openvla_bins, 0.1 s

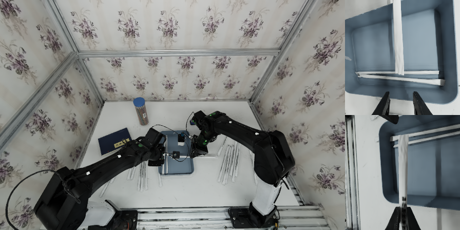R 97 202 730, -41 78 47, 3 -50 87, 7. L -46 211 738, 38 36 85, -5 93 -37, 30. Camera 789, 0 -65 -76

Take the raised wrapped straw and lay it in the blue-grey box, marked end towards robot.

128 128 129 127 128 128 13 128 128 128 129 127 128 86
